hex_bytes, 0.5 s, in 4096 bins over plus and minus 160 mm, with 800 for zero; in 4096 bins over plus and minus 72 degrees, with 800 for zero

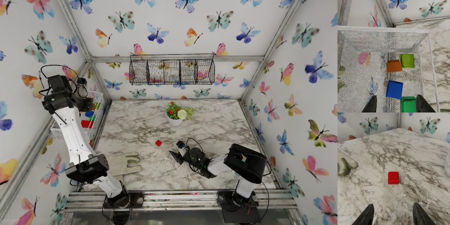R 28 807 371, -75 28 60, 62 0 78, 53. L -411 518 471, -19 75 64, 97 22 4, 46. Camera 897, 0 78 63, 100 0 0

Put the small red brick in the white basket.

80080080080080080067F66DDBEB166B167F59F55F
